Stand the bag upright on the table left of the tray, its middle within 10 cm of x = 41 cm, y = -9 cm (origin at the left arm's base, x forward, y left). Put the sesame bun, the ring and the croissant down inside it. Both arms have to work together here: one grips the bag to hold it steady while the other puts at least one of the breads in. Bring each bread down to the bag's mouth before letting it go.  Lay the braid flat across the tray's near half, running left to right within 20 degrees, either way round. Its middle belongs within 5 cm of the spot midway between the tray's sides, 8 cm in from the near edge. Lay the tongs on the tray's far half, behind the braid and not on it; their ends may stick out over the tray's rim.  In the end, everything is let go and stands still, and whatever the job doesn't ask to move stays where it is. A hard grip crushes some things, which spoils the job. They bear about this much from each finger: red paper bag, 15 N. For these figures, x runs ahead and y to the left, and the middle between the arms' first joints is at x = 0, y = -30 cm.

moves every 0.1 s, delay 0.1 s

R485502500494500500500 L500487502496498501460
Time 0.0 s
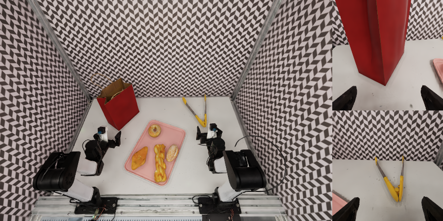C550 R554688374493511599600500507094 L414693372516518597599500484093

R470503501488500499500 L499473504492495501460
R464502502486500499500 L498463506491494502460
R465502504484503499500 L498464506488493502462
R469513503480505498500 L497483503480492502472
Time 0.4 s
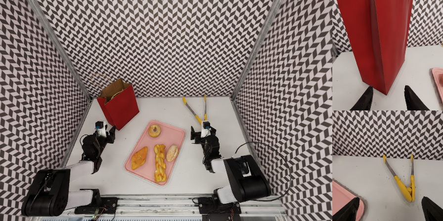C550 R543686374489518598599500511094 L414679374513517598599501487035

R472517500479506498500 L497495500477492501490
R472516499479506498500 L496489499478492501500
R471513499479506498500 L495482499479491500500
R471509499481506498500 L496479499482491500500
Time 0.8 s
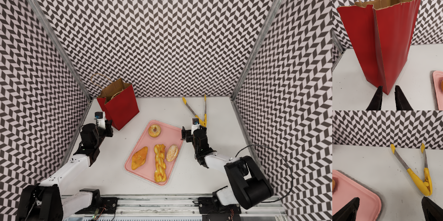C550 R529689375489538592599500511094 L414670377505534594600502494017

R470511499480506497500 L496474498483491500500
R469517497478506496500 L496476498482491500500
R472518496479505496500 L496478498483491500500
R470516496479505496500 L496480499482491500500
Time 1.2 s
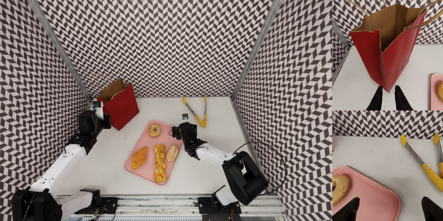C550 R517689376490551586599501511094 L414659379499544590600501500017

R470515495478505496500 L496481498481491500500
R470513495480504496500 L496481499483491499500
R469513494480504496500 L496480499483491499500
R470515492479504496500 L497482499483490499500
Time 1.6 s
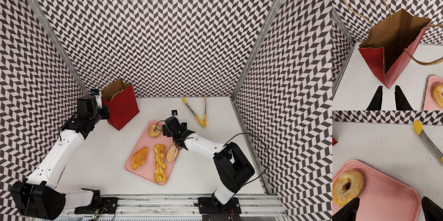C550 R505690377492565575600501510094 L414649382493555583600502507017

R471514493480504496500 L497483499484491499500
R469513492479503496500 L496488504484490499500
R469513490479502496500 L495494507483490499500
R470513490479502496500 L495497511484491499500
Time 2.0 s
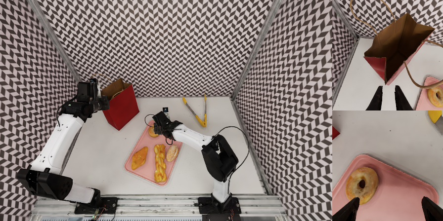C550 R491692379494578562600501507094 L413639388488566574599501515017

R482513487483502496500 L496503503487493499500
R488513486485502496500 L494506501489495500500
R490511486486501496500 L492504501491496500500
R486509490488501497500 L492501508494496500500
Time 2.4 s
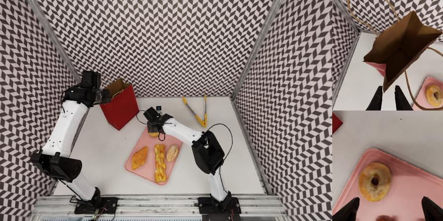C550 R485694378496585553600501506094 L414640391486573567598502519017

R486508491489500497500 L493503508494497500500
R490509490490500497500 L492504505494497499500
R493508491491500497500 L493502504495497499500
R494507491492501497500 L494501503496497499500
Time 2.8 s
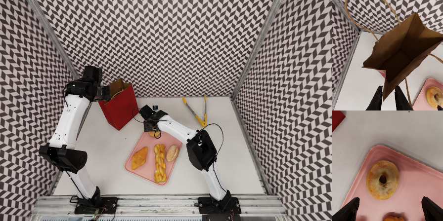C550 R479694378496589546600501506094 L413640396484575564598503520017

R493507492492501497500 L495502504496498499500
R492507492493500497500 L495503504496498499500
R494507492493500497500 L495504503497498499500
R498507492494500497500 L496504500497498499500
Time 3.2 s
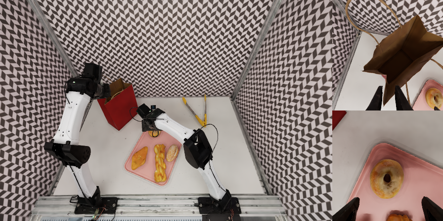C550 R477694378497591542600501506094 L412639398484576563598503521017

R500506493496500497500 L497503498
R501506493497500498500 L497501498
R500505494497500498500 L497501499
R500505494497500498500 L497501499
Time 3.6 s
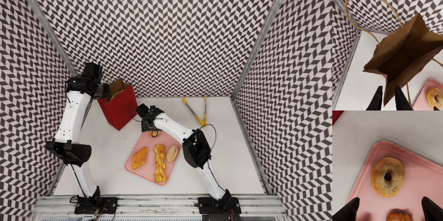C550 R477695377498591540600500505094 L412640398484577561598504522017

R500505495497500498500 L497501499
R500504497 L498502499
hold
hold
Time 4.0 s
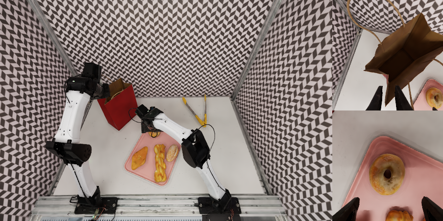C550 R477696376499593538600499506094 L411640397483578561597503523017

hold
R499499501
hold
hold
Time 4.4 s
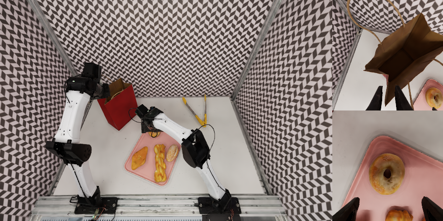C550 R477696376499593538600499505094 L411640397483578561597503523017

hold
hold
hold
L500498500
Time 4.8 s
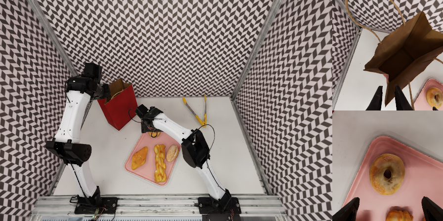C550 R477696376499593538600499505094 L411641397483578560597503523017

L500498500
L500498500
L500498500
L500498500
L500498500
L500498500
L500498500
L500498500
R496501501501508500500 L499503502
R493503501501516500500 L498509503
R491509503501523500500 L498512504501501500500
R496514503500526498500 L498507504
R506526507499520497500 L499497504505502500500
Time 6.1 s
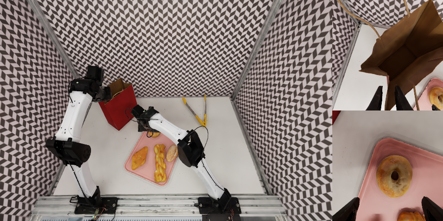C550 R471697377501592539600502493094 L411647398483581557597504523017

R513534512499514496500 L499493503506502500500
R517532512500508496500 L500492502505502500500
R513530514501505497500 L499494502504502500500
R513529518502503497500 L500496502503502500500
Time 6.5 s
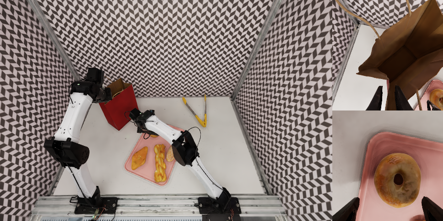C550 R471706378507593536598500481094 L410649399484580558597503523017

R511525518503503498500 L499498501
R511522516502502498500 L500498500
R509515512 L500496499503501501500
R508509509 L500494499503501501500
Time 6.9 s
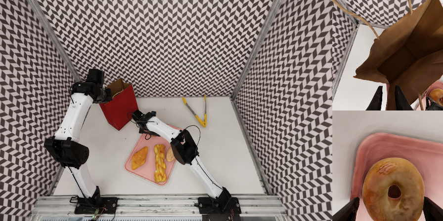C550 R472713381508593536598500479094 L410651400484580558597503523017

R508505506 L499493499503501501500
R508504505 L500493500503501501500
R509504505501500497495 L500493499503501501500
R509504504501500497495 L499493499503501501500
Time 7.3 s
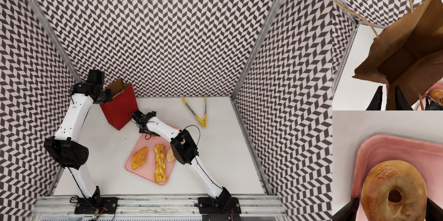C550 R472714382507593537598501479093 L410652400484580558597503523017

R509504504501500497492 L499492498503501501500
R507502503501500498492 L499491498503501501500
R504499502501500499492 L499491498
R504498501500500498492 L499492498
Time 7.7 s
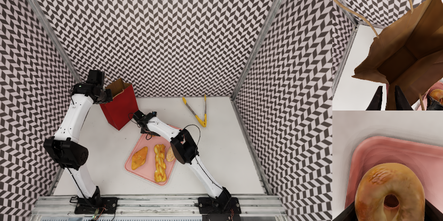C550 R473715383508592538598500479082 L410651400484579559597503522017

R505499500499501498492 L500495499
R504498500500501499492
R502498500500500499492 L500502500
R501498499500500499495 L500502500
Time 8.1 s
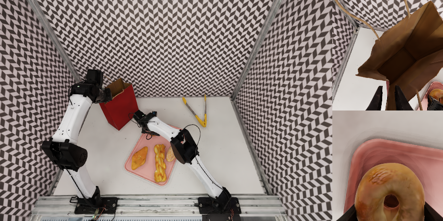C550 R473715383509592538598499479075 L410649399484578561598503522017

R501498499500500500495 L500502501
R501490499500500500506 L500504501
R501481499 L500507500
R501469499502500500500 L500508500
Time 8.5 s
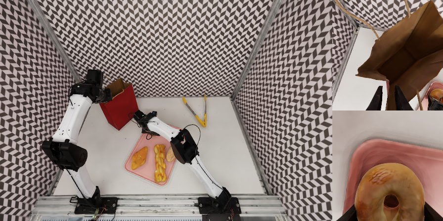C550 R474715383510592538598498479075 L410650400484578561598503522017

R497461502504500501500 L500505500
R496462502504500501500
R495462501504500502500 L500497500
R496471499503500501500 L500498500
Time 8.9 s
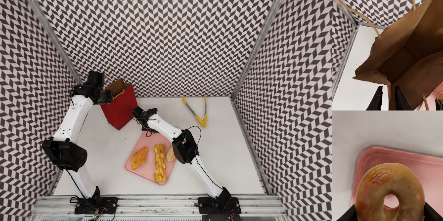C550 R475706384511591539598498478075 L410652400484578560598503522017

R497480497
R496484498
R495488499
R495494498501499500500
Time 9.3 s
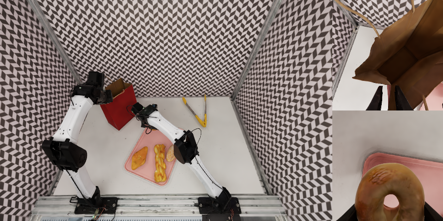C550 R475698384511590541597498478075 L410652400484578560598503522017

R496496497 L500499499
R495495498
R495493499 L500501499
R493494500
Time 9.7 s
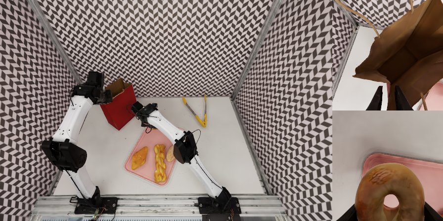C550 R476696384512590541597497478076 L410652400484578561598503522017

R494499499
R494502499
R493503500
R493503500
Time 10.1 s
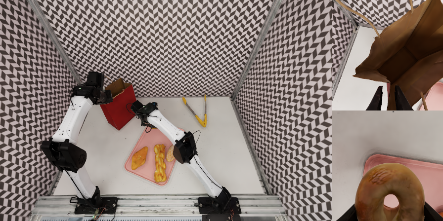C550 R476694384512590541597497478075 L410652399484578561598503522017

R493502500
R493501500
R494500500
R494499500
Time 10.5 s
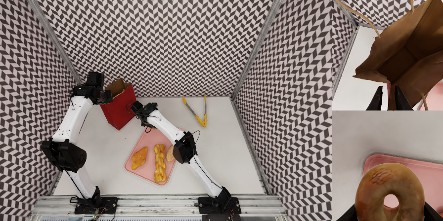C550 R476695384513590541597497478076 L410652399484578561598503522017

R495499500
R496499500
R498499500
hold
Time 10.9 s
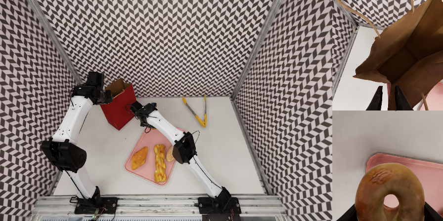C550 R475695384511590542598498478075 L410652399484578561598503522017

hold
hold
L500500500499500500488
L500500500500500500488
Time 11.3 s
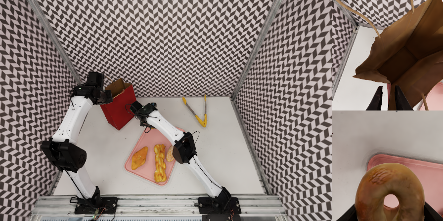C550 R475695384511590542598498478076 L410652399484578561598503522013

hold
hold
hold
hold
hold
